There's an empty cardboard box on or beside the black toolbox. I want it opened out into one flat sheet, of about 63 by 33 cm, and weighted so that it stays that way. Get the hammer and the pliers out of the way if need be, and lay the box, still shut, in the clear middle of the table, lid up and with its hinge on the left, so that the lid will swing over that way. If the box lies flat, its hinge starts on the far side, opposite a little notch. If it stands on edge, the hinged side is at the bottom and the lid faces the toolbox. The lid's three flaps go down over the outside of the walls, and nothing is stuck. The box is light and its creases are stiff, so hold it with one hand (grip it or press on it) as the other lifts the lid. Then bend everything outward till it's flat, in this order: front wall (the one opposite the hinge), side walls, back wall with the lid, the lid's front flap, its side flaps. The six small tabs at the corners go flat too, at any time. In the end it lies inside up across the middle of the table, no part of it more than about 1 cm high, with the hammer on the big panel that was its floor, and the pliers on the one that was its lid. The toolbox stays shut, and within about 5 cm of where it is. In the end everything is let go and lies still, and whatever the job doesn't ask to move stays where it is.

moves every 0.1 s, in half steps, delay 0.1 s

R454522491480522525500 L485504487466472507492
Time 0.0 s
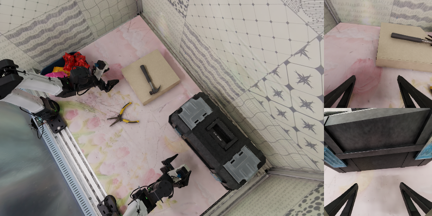C575 R525718249568542560563509423092 L435722360570548553563492423092

R406542482462544552500 L470508473431442516492
R363518514456544558493 L494474471423432511489
R354494533456540555493 L511450475427430504493
R350502538452536553492 L520468475429434504488
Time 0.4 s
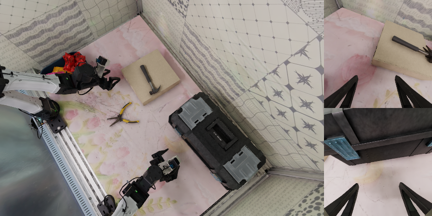C575 R513718254564556552557511419089 L437718358563559551573478436082

R346516534445532552500 L523486472431438505491
R354530530443530551494 L532506470431438508488
R363534530443528548500 L539514468431440508492
R374530526444528544495 L545514468431440508488
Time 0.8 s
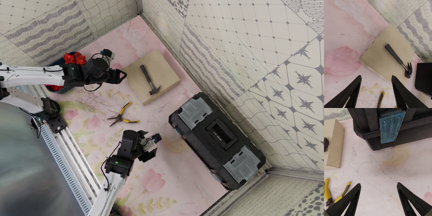C575 R485714275547580537550511414079 L450708354552573544585456472065

R374522529447526541500 L547514469431442508492
R370516525444524541494 L549512466430442507489
R366514517440522543500 L550512462430444507493
R376512563459516536495 L567504474441454503488
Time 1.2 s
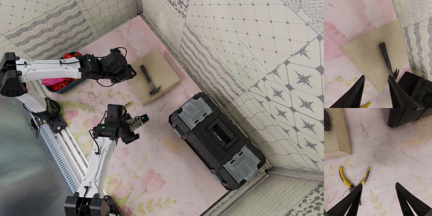C575 R465715291530594518542504409073 L463706352544584532586451510051

R387510605476510530500 L583492486453464498491
R426510568484506518500 L552498490470476500495
R461514508482504511500 L515508486479486505500
R490514448475504504500 L482518481485494511500
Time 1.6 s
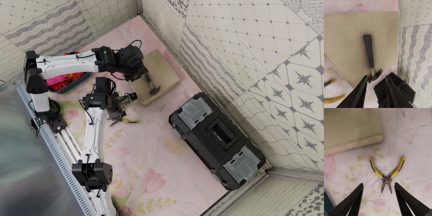C575 R449715312516597516539508408069 L477703352545586523580450534040

R500506455479504500500 L481516485491496510500
R501504466484504499500 L488512489493498507500
R503504470487504499500 L488510492496498507500
R503502479490502499500 L491508492496500507500
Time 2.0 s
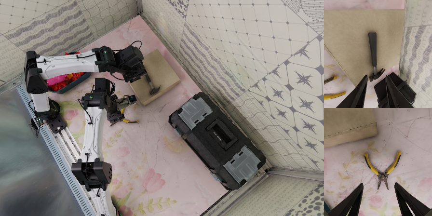C575 R448716309515598509538503408069 L476704351543588520580453537040

R502502486493502499500 L494506495
R502502491 L500504497
R501500499
hold
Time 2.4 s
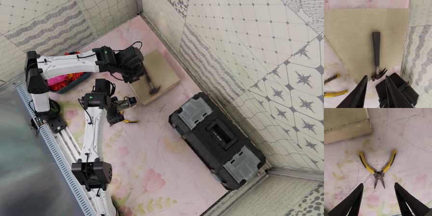C575 R448716306515599505537499407069 L475705350540590519581456538040

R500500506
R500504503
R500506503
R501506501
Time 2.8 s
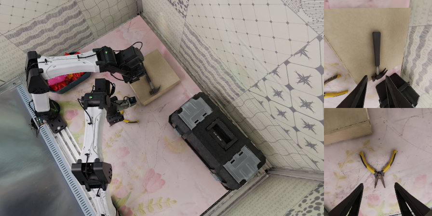C575 R448716306515599506537500407069 L475705350540590519581456538040

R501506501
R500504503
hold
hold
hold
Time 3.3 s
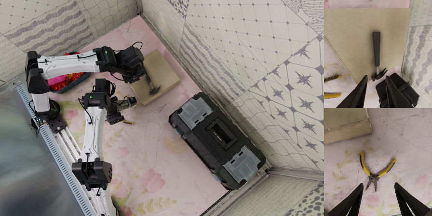C575 R448717306515599505537499407069 L475705350540590519581456538040

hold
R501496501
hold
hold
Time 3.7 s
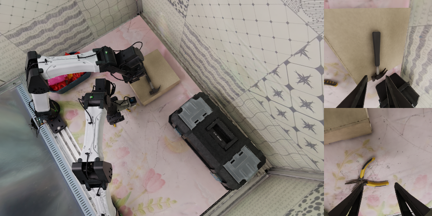C575 R448717306515599505537499407069 L475705350540590519581456538040

hold
R484520523511514512486 L524528497495496512500
R468542544518530525486 L548556492489494525500
R452562562526544537479 L546574493486494530500
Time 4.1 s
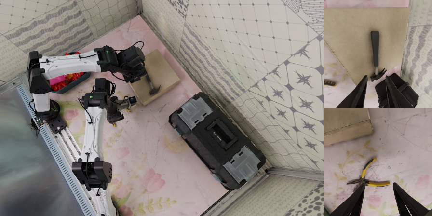C575 R448717307515599506536500407063 L476705350540590519581456538040

R443576570528552544487 L514586491483496536500
R455580559515540535493 L477568493485496535500
R468576547503526521500 L473540497489496525500
R480558531496512513500 L471524496492498517500
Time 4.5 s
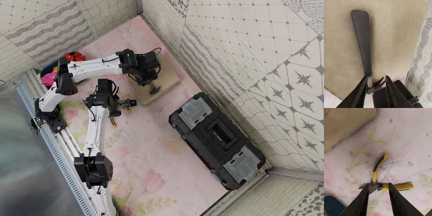C575 R442727316502599516514515402043 L487716350529595514585467541040

R488538516495506509500 L473524497494498516500
R490514502495502506500 L476522497494498513500
R493502499497502506500 L479520500496498510500
R494502495497500506500 L479520500496498510500
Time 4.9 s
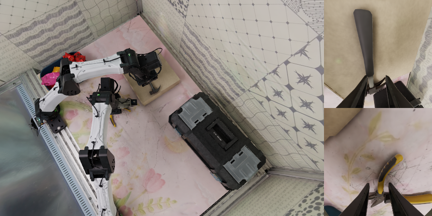C575 R440734320501599515510515402043 L486717350527595513586470541040

R494504492495500506500 L479520500496498510500
R494504492495500506500 L479520500496498510500
R494504492496500504500 L480520501496498510500
R495506493 L482518500496498510500
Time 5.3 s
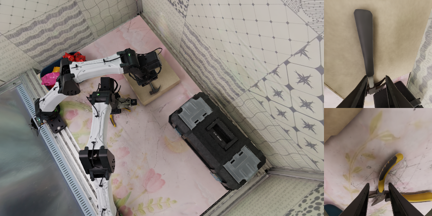C575 R440733320500599515509515401043 L486717350527596513586471542040

R497506494 L484516499498498509500
R500506494
R500506494 L506490500
R500506494 L506490500
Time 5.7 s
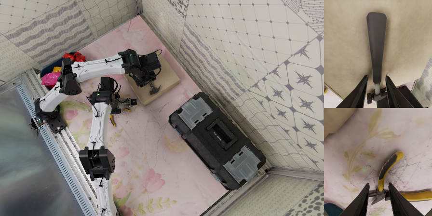C575 R439733320498599514509514401043 L483720350521597511587476543040

R501504496 L506490500
L506490500
L506490500
L504490501
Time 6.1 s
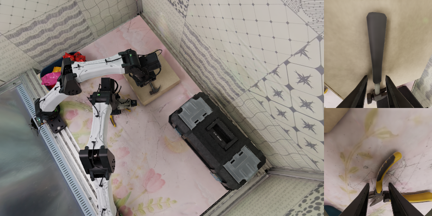C575 R440734319498599513509513401043 L483720350521597511587476543040

L506490503
L506490503
L504490501
L506490503
L506490503
L504490504
R500500503500500500491 L503494503501500496492
R501504501500500500491 L503498503501500496492
R501504501500500500467 L501498499503500497469
R501502501500500500472 L501496499501502499474
R500502503500500500487 L500496500501500499488
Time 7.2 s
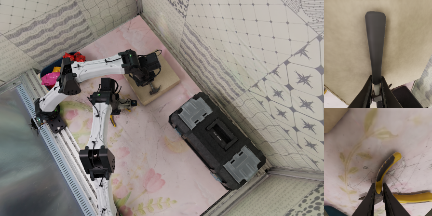C575 R440734319498599513509513401019 L483721350522597511587476543019

R500502503500500500494 L499496501501500499490
R500502503500500500494 L500496500501500499490
R500502503500500500494 L497496500500500500490
R505460494500498500490 L480458501503504494490
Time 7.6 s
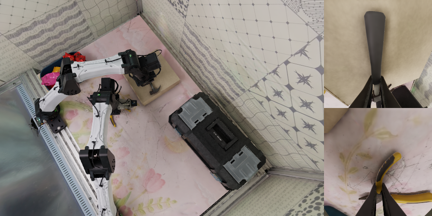C575 R440734319498599513509513401013 L484721350522597512587475543017

R513418485500496500490 L465422500505508491490
R544412445503482500490 L443420519505522491490
R572418411503470500490 L443424545506534487490
R593434379504458501490 L440450567506544487490
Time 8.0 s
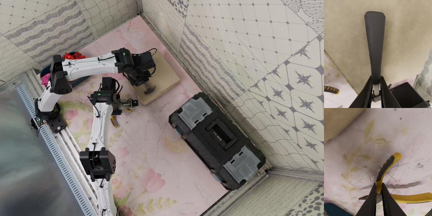C575 R443731313498600508511508401013 L476715349522597511589476539017

R601428397517450502490 L442476574505552491490
R597438410524444503490 L447490565504558493490
R592452410523440502490 L453490555504564493490
R589462408520438502490 L454484551504566490490
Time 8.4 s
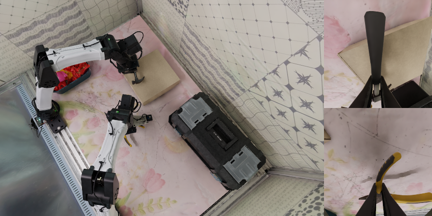C575 R459727293496600504525505403013 L464713361523597509594476525017

R588466402518436500490 L452478553505566488490
R591466399518434500490 L450476555504564487490
R589466395517434499490 L448478555504564490490
R589466395517434499490 L445482552502564491490
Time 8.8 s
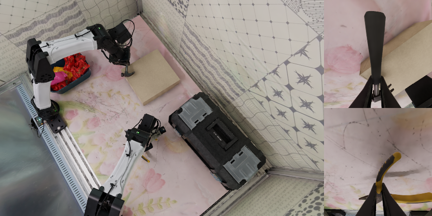C575 R478725271491600505548508413013 L452714373525597503597475497017

R588470391515432498490 L442484547501566493490
R588472388514430499490 L443484548501566493490
R585474382511430499490 L445486552501566493490
R582476380508430500490 L446494554501566493490
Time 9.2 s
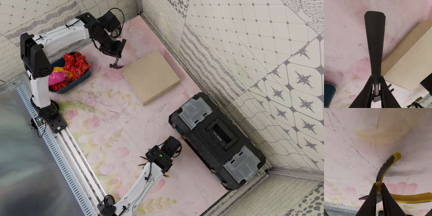C575 R494724254490599506564511424013 L442713382525597499594476475017

R579478377508428500490 L442510553498566496490
R576478377507428501490 L441530544494564500490
R579478377506428500490 L443540540492562500490
R580486387506430500490 L459560528489552501490
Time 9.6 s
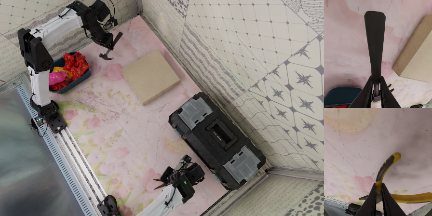C575 R510724233487599505580513442013 L431712394524597496584477451017

R578502395503432500490 L472576516486542501490
R543536431501446501490 L489590503485530502490
R515562465501460501490 L499598499486520501490
R498556493503472500490 L506578497489514498490
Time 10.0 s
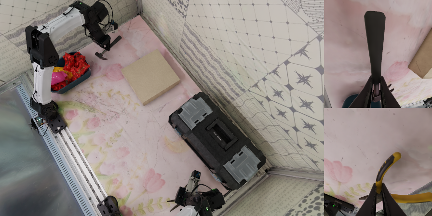C575 R525726214487599503592514464013 L423724399518598487574478436017

R495546506506480500490 L508562497493510496490
R500522508506486497530 L510540495494506495528
R502506510504490496530 L510528495494504495528
R498500509503494497523 L508522494493504496520
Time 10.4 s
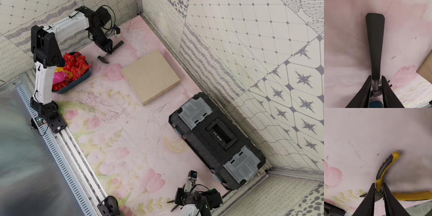C575 R525733213486599502595514471030 L424730399517597485571478434033

R492498506503494500500 L507520493493504496500
R490498505503494500500 L507520493493504496500
R489498506501494501500 L507520493493504496500
R490498505 L505520491491502498500
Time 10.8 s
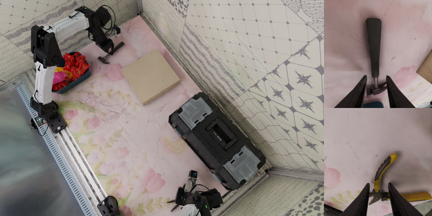C575 R525734213486599502595514472042 L424731399518597485571477433044

R493446507 L504488493496500496500
R493396507 L504450496501498493500
R471376541510506498506 L508412494507498490500
R449374575515514495506 L512386495511496488500
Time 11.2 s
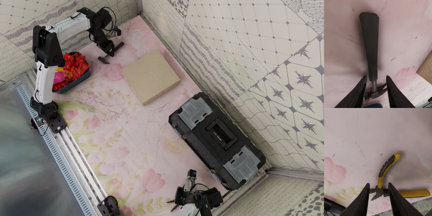C575 R524728214486599502596514474043 L424732398519597482570474434044

R407416612521522500511 L528376490513496485507
R388454636524530506508 L542380484515496484507
R382482646527536508512 L555408469512496484511
R395486653530542506508 L569434457509496484507
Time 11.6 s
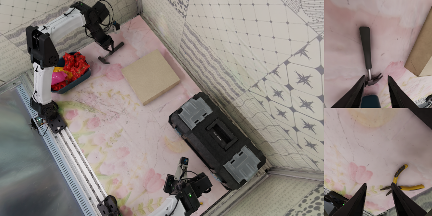C575 R511716231489599511596513474057 L428721397524596486569473433052

R407480663535548500512 L574454454508494483511
R413474674538550497508 L574466459508494483508
R416474688541554496512 L575468468509492481511
R423474699545556498508 L576466472510492480507
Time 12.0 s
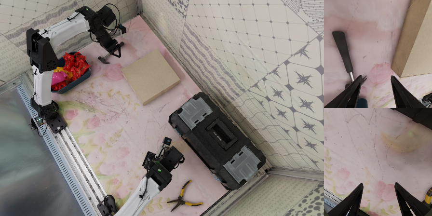C575 R492716255491597523592517465072 L438719389529595486567470432065

R442476711547558499511 L576462472512492478511
R460480717547560499507 L579458472513492477508
R488484726545562498509 L582456472511492475512
R504478732549560496505 L582458472511492475508
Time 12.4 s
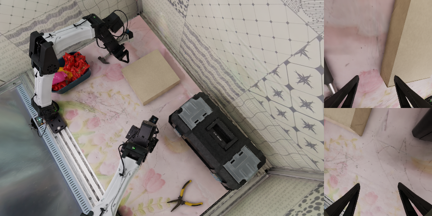C575 R476716284496592539585524453085 L449720382534593488565467432079

R530472726548554495506 L582458474511492475511
R551472718544548493500 L581460473510492477507
R582480693534538495500 L559456486510494480500
R601488666525528496500 L537456498509494484500
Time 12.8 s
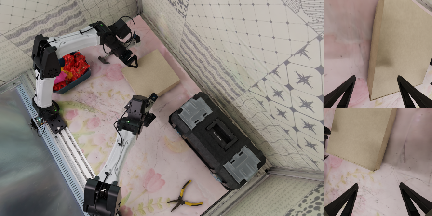C575 R477716317507584554575531442091 L460720376540591490563464431091

R578490602515518498500 L516460506508494488500
R553494545507514498500 L508460510505492491500
R529494504500510500500 L505462510505494491500
R520490507504508498500 L505462507505494491500
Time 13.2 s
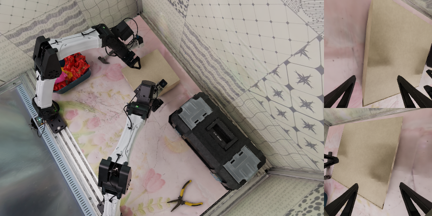C575 R486717333511581558571534439091 L463719375543590491562463431092

R516486515507508498500 L505464507507496493500
R516486515507508498500 L503472506505496494500
R516486515507506498500 L503486506
R512492511506504500500 L500502503
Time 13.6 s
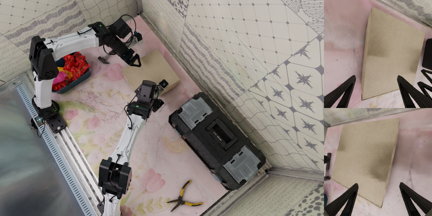C575 R487716333512581558570535438091 L464714376547588494562462431092

R507502507 L497510500
R502506504 L497510500
R502504504 L497510500
L499508501
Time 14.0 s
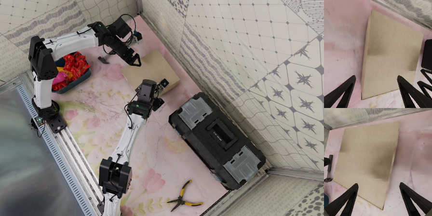C575 R487716334512580559570535437091 L464714376547588494562462432092

R501496501 L499508501
L499506501
L499506501
L499506501
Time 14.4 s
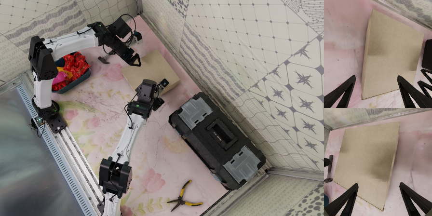C575 R487716335513580559570536438091 L464714376547588494563463432092

L500506500
R495512506501500499500 L504518498501500499500
R489524515504502498500 L510530498504498496500
R484538515501502499500 L511540488501498499500
R482556511494502500500 L513536482
R474556508490500502500 L519516482503500497500
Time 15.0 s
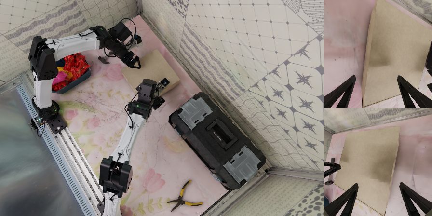C575 R488715336514577562569537438091 L463719375545589494564463432092

R469546510490498502500 L523512475
R471516520497496500500 L526500475
R475494528504496498500 L526496477
R474486517507492498500 L513492477501496496500
